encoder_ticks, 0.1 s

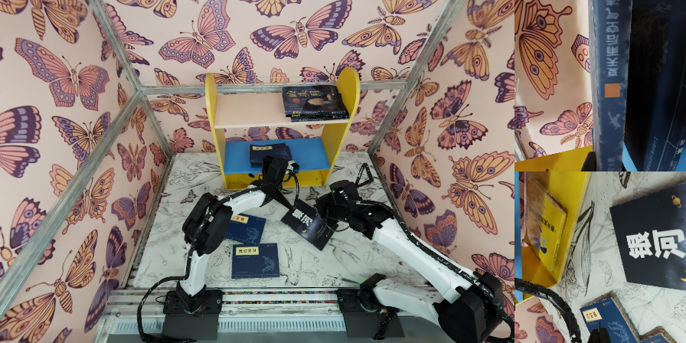R joints 29 64 50 -33 -1 89, 281 -144 186, 59 34 -73, -63 -36 -69, 0. L joints -41 117 83 14 -43 78, 500 26 210, 97 7 -25, -25 1 -97, 10. Camera -126 66 883, 64 1 -77, -1 -100 -2
2376,2779,2621,1676,2041,3062,0,1578,3379,2996,2207,1555,2938,10

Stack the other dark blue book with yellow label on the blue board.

2376,2779,2621,1676,2041,3062,0,1602,3436,3015,2268,1583,2962,0
